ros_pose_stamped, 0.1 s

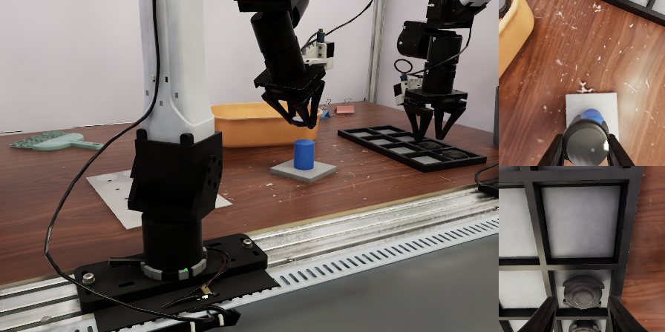R 227 -296 34, 4 0 -100, -9 -100 0, 47. L 227 10 98, 20 -43 -88, -93 -37 -3, 38. Camera -429 419 266, 86 -41 -32, -43 -90 0
right_pose: {position: {x: 0.2266, y: -0.2958, z: 0.0338}, orientation: {x: 0.999, y: -0.045, z: 0.021, w: 0.001}}
right_gripper: {position: 0.0469}
left_pose: {position: {x: 0.2274, y: 0.0097, z: 0.0976}, orientation: {x: 0.801, y: -0.547, z: 0.208, w: 0.126}}
left_gripper: {position: 0.0378}

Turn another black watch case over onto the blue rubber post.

right_pose: {position: {x: 0.2254, y: -0.2962, z: 0.0278}, orientation: {x: 0.998, y: -0.055, z: 0.021, w: -0.005}}
right_gripper: {position: 0.0454}
left_pose: {position: {x: 0.2631, y: 0.0039, z: 0.1128}, orientation: {x: 0.802, y: -0.535, z: 0.232, w: 0.130}}
left_gripper: {position: 0.0314}
